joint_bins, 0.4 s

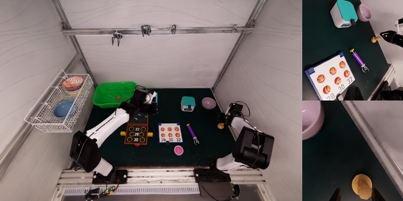R joints -26 87 49 -15 2 3, 341 -477 99, 53 -29 -80, -49 -87 0, 41. L joints -33 88 75 -28 27 -29, 321 6 258, 32 -76 -57, -42 -65 63, 0. Camera -129 57 874, 65 0 -76, -1 -100 -1

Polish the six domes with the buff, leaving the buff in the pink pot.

124 130 124 135 126 125 116 128 128 128 128 128 128 0
